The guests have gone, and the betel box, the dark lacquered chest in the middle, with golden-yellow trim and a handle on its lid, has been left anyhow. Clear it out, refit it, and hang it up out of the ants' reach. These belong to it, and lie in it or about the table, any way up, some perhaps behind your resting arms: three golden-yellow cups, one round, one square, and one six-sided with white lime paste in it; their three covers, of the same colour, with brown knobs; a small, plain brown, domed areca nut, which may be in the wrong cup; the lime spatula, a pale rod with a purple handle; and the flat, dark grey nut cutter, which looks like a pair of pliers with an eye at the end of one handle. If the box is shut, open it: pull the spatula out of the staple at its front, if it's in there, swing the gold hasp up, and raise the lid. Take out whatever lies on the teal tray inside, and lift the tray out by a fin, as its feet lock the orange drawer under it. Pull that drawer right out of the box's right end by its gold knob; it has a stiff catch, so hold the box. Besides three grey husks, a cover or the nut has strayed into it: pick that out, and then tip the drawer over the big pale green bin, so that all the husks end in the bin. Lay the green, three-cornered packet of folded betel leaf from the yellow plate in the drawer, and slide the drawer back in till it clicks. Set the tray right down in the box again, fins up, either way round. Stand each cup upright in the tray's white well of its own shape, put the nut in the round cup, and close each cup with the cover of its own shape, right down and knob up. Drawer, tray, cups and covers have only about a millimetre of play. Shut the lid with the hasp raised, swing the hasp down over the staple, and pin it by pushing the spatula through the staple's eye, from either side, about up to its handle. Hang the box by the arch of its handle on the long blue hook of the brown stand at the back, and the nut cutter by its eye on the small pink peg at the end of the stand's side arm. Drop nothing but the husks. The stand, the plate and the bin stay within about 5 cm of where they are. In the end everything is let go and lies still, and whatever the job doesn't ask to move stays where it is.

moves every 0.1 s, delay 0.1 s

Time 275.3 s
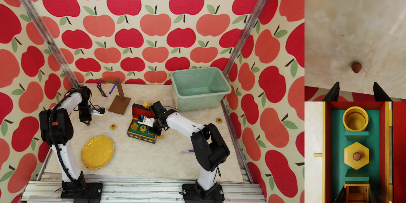C553 R496704351460591514529498596033 L392709371479598493530499405051

R501510499498500498490
R501511499497500498490
R501511499498500498490
R501511499
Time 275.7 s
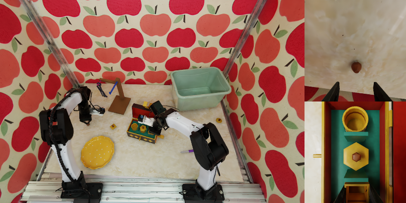C553 R495704352460591513529499596033 L392709371479598493530499405051

R501511499
R501511499
R501511499
R501511499
R501510499
R501510499
R501511499
R501511499
R501511499
R501511499
R501511499
R502509498
R502507496497500498490
R502503497498500498490
R502498498499500499490
R502495498
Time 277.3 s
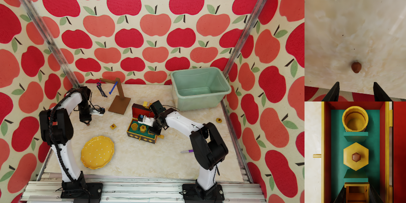C553 R495704352461591513529499596033 L392709371479598493530499405051

R501491498501501500490
R501491498
R501492497
R501492497
R501492498
R502492498
R502492498
R502492498
R502492498
R502493499
R502495500
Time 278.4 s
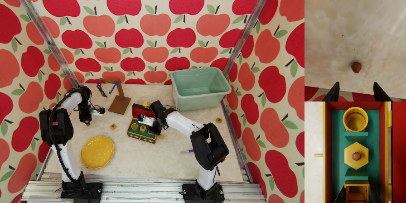C553 R495703352460591513529499596033 L392709371479598493530499405051

R501498500
hold
hold
hold
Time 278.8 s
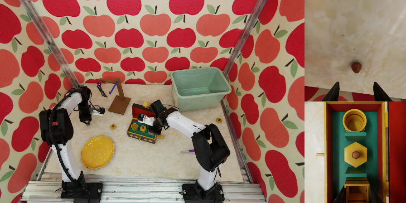C553 R496701351461591514530498595033 L392709371479598493530499405051

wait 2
R500502500
R500503500499500500490
R500504500
R499506499498499499490
R499506499
R499505499
R499507500
R499508500
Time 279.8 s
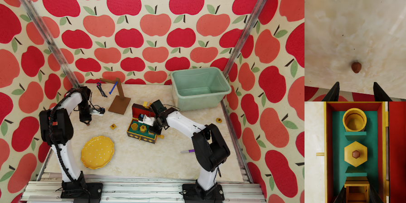C553 R496702351461591514530499595033 L392709371479598493530499405051

R499510500
R499512500497499499490
R499515500497499498490
R498518500496499498490
R498518500496499498490
R498517501496499498490
R498514501497499498490
R498512501
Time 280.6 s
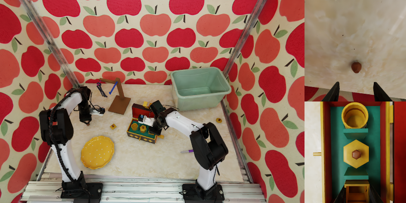C553 R496704351462592512530500595033 L392709371479598493530499405051

R499511500
R499512500
R499511500
R500511500
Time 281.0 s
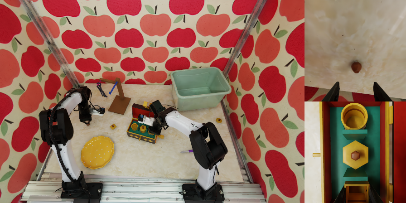C553 R496704351462592511530501595033 L392709371479598493530499405051

R501510500
R500503501
hold
hold
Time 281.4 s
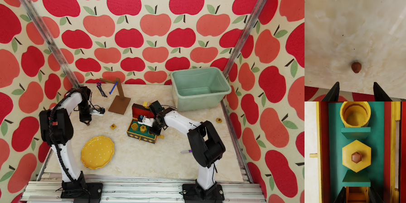C553 R496706351463593509530502596033 L392709371479598493530499405051

R501502500
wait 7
R500502500500500500516 L498506503502500500500
R500501500500501500516 L497511507504500500500
R501501500500501500515 L496521505
R501499498 L494528502
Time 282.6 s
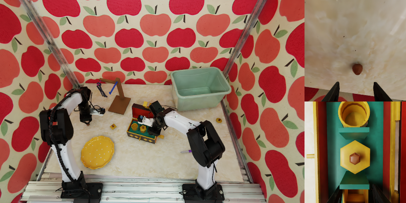C553 R496707352464593510529501596048 L392710372479598494530501405051

R504493494498500500500 L493528497499501500500
R507488490496499499500 L494525495498501500500
R509482490497499499500 L496514498
R509477490 L497507500
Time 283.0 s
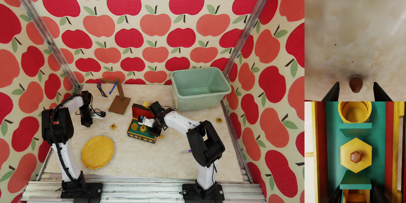C553 R497708350465593508529503596048 L390719370480598493530499405051

R508472494 L498502501
R507469497 L498502500
R505470499501500503500 L498502499
R502470501502500503500 L498502498
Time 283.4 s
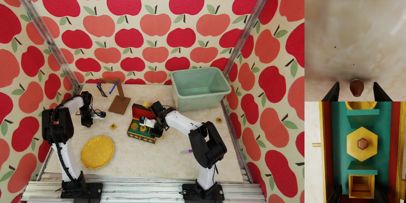C553 R499706349467594506529504596048 L390719371480598494530500405051

R501471501503500504500 L498502498
R500470502503500504500 L499502498
R500469503504500504500
R499472503503500504500
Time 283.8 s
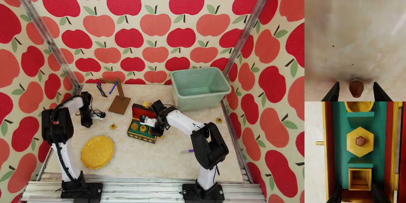C553 R500703349466594507529503596048 L390719370480598493530500404051

R499475502503500504500
R499477501502500504500
R499478501502500503500
R499478500502500503500
R498478500502500503500
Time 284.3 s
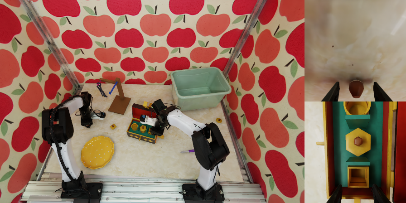C553 R500702349466594507529503596048 L390719370480598493529500404051

R498480501502500504500
R498488500501500503500
R499496499
R499502498
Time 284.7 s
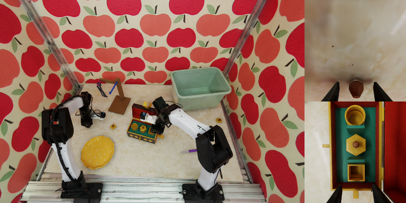C553 R500696350464593510530501595048 L390719370480598493529500404051

R499502499
R499502500
R499502500
R499502501
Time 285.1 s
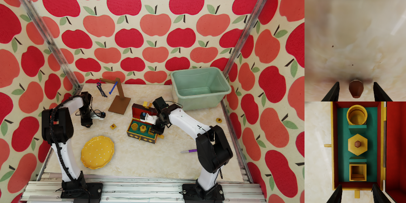C553 R500696349463592509529502596048 L390719370480598493529500404051

R500502501
R500502501
R500502501
R500502501
R500502501
R510500500500505499500 L500500500500500500460
R520497499499509497500 L500500500500500500460
R533492499499515497500 L505491498500500498467
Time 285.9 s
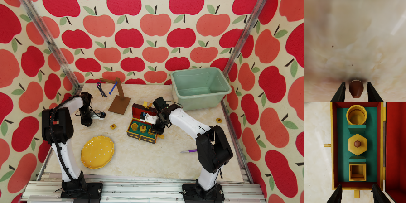C553 R500696350463592510530502595048 L390719370480598493529500404026

R543487497499520497500 L511483497500500497481
R542487495499519497500 L512479497500500496481
R540487496499519497500 L523476494501501495481
R538490496499518497500 L535473495503502493490
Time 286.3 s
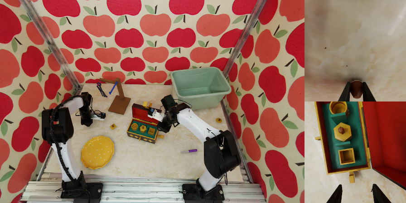C553 R510691352464592516545502589048 L391719368481598490529496404019

R540492496499519497500 L544470494505503492490
R541493497499520497500 L548470491505503491490
R540494499500520497500 L547473488504503491490
R539496500500520497500 L546475488503502491490
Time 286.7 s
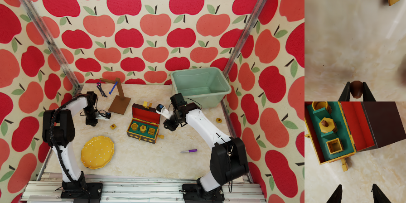C553 R521687353467592523560502580048 L404715366487599493523496403019

R529500498499515497500 L532480491503501493490
R530502499499515497500 L533479492503500493490
R532504501500516498500 L535479490503500492490
R538504502500518498500 L542476488503501491490
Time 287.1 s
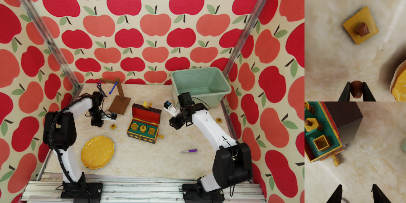C553 R529686355471591528571501571048 L415712363493600493519495402019

R529502502501514498500 L534478491503501492490
R528503505502514498500 L536477492503501492490
R531506507502516498500 L537477492502501492490
R538508509503519497500 L542476490502501491490
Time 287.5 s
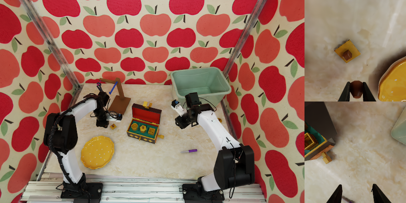C553 R538686356475592531580502560048 L426709360499600494515494401019

R541509511503521497500 L547473491503502491490
R540509512504520497500 L549470493504502491490
R540509512504520498500 L547468496504501491490
R541510512503520498500 L547466500504501490490
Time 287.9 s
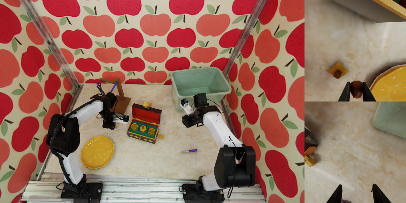C553 R550689359481592535590501545048 L439707356504600492510492401019

R541511512502521497500 L547466502504500490490
R539513512502520497500 L546468501504501490490
R538517511501520497500 L547471503504501491490
R539519509500520498500 L547474506505502491490
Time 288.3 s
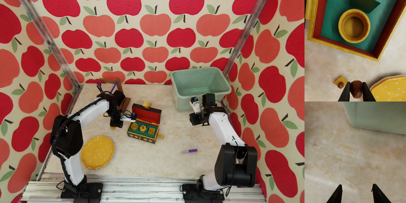C553 R562690363489590541596500527048 L453700356511599495506494400019

R540518509500520498500 L548475510506502491490
R531515507500516498500 L536482509505501493490
R533515507500517497500 L531488508504501494490
R537516509500519497500 L529491509504501494490
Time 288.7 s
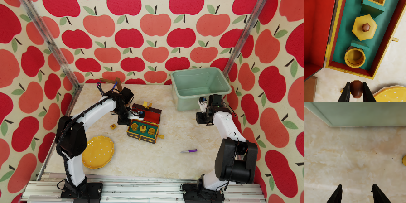C553 R572693365496591542600500510048 L465695357516599499501499400019

R538516508500519497500 L528492510505501494490
R543516510500521497500 L521495506503500495490
R544512512501522497500 L512499502501499496490
R541509513502521497500 L507499502500499497490
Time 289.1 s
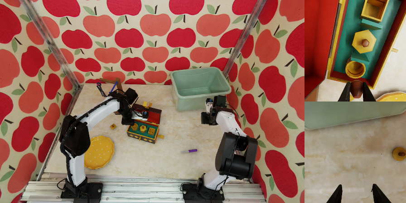C553 R583699366503592540600500492048 L470696358517599499499499400019

R543507514502522497500 L506499502501499497490
R544507514502522497500 L505499502501499497490
R541507513502520497500 L505498502501499497490
R538508511502519497500 L506496502501499497490
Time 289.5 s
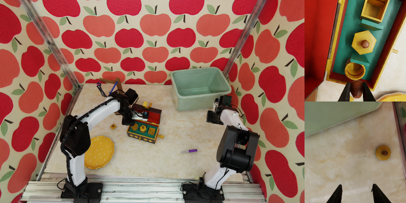C553 R594702369509592538597500475048 L470697357517599499499499400019

R532507509501517497500 L506495503501499497490
R528506509501515497500 L506495503501499497490
R526505508501513497500 L505495503501499497490
R522504506501511497500 L505496503
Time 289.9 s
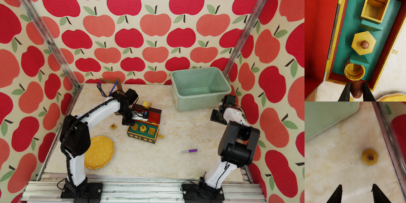C553 R602705371514592536592501461048 L470697357518598499500499400019

R518503505501509497500 L504496503
R516502506501508497500 L502496502
R515502506501507497500 L502496502
R516503506501507497500 L501497502
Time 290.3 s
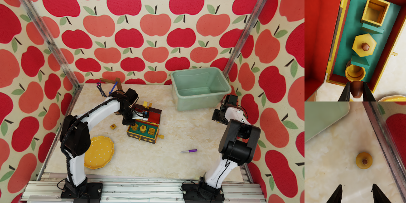C553 R605706372515592535590501457048 L471697358519598499501499400019

R516504505501507497500 L501497502
R516504505501507498500
R514502505501506497500
R511501505501505497500
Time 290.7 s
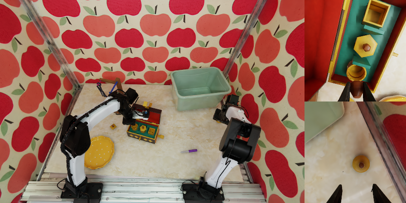C553 R607707372516592535589502454048 L471696358520598500501499400019

R509500503501504497500
R508500503501504497500
R508501503501504497500
R508501503501504497500
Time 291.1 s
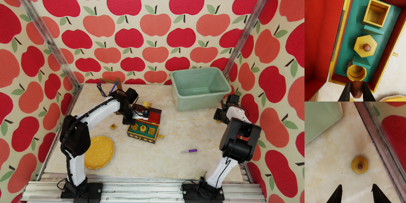C553 R608707373516592535588502453048 L471696358520598500501499400019

R507501503500503497500
R505500502500502497500
R503499501
hold
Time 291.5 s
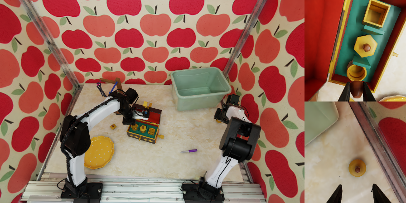C553 R610707373519592535587500451048 L471696358520598500501499400019

hold
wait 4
L502502502501500500490
L504504504502500499490
L504509504
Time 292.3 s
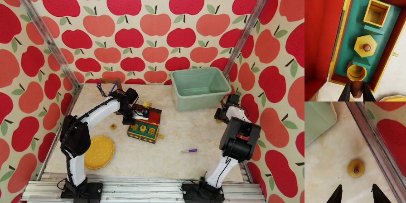C553 R610707373520592535587500450048 L472696358520598500501500400019

L504513503
L502514501
L500518498
L499518497
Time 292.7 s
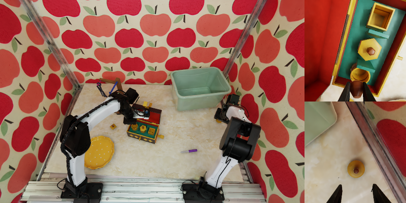C553 R610707373520592535587500450048 L473697360521598502500502400019

L498519496
L498519496498500502490
L498518495497500502490
L497518495497500502490
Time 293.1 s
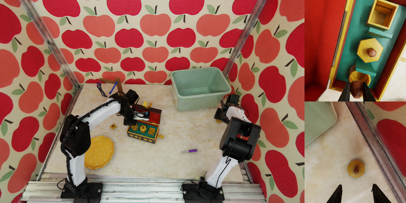C553 R610707373520592535587500450048 L473699360521598502500502400019

L497517495497500502490
L497516495497500502490
L497514496497500502490
L498513496
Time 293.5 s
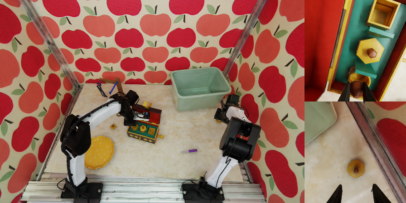C553 R610707373520592534587499450048 L473701359521598502500502400019

L498513496
L498512496
L497510496
L498507497
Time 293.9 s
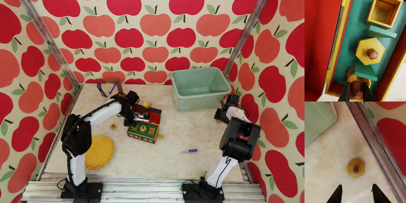C553 R610707373520592534587499450048 L472703359520598500500500400019

L499503499
hold
hold
hold
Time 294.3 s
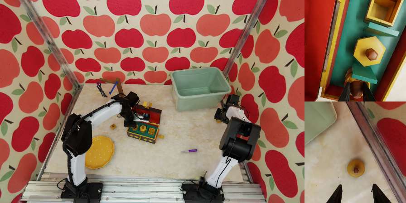C553 R610707373520592534587499450048 L472704358520598499500499400019

hold
R502500504501500500500 L500500499500500500514
R503501509502501500500 L499500499500500500510
R504507512 L500499500500500500508
R506513515
R508521516 L497496497499500501500
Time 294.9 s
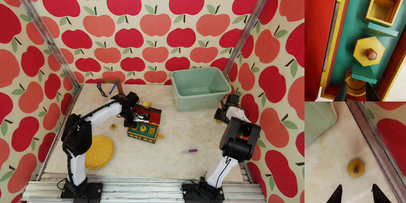C553 R610707374521591535587500450048 L472704358520598499500499400028

R508527515500501501500 L495494494498500502500
R507522513 L495493494
R506515512 L494488495
R505508512 L494484496
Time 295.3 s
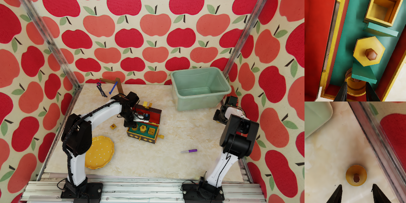C553 R611713375520592533587499450048 L472704358520598499500499400028

R504508512501501500500 L494481497
R504509511 L496479501
R504510510 L497479503502500499500
R504509508 L497479504503500499500
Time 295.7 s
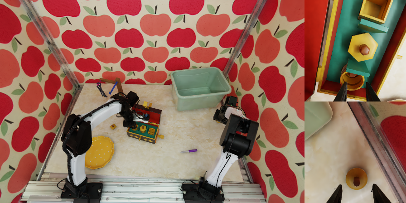C553 R611714376520592534587499450048 L471702356518598496500496400028

R504507508 L498479505504500498500
R504506508 L499476506504500498500
R504506508 L500477506505500498500
R504506508 L500477506505500498500
